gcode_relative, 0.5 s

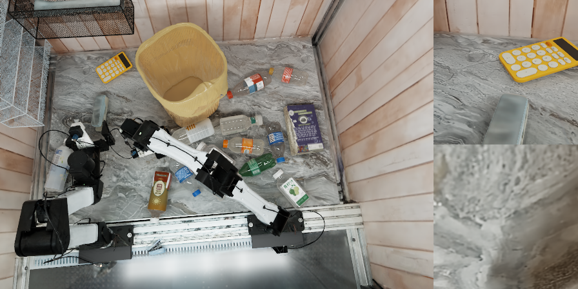R 318 63 47, 22 -15 -96, 94 30 17, 39. L 377 319 126, 98 11 -19, 12 -99 4, 94. Camera 21 -95 1075, 26 -2 -97, -8 -100 0

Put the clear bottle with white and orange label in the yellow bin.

T1 G91 G1 X-8.7 Y-2.6 Z80.9 A6.4 B-5.3 C-3.7 S15.0
